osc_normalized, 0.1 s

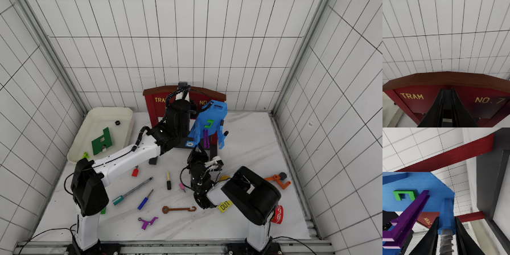R 381 -89 157, 100 1 0, 0 30 -96, 26. L 479 -35 360, 100 -3 -5, -3 -100 -4, 13. Camera -120 -62 880, 64 0 -76, 0 -100 0

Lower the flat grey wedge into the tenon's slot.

[0.000, 0.000, 0.000, 0.000, 0.000, 0.000, 1.00, 0.003, -0.002, 0.002, 0.009, 0.021, 0.003, 1.00]
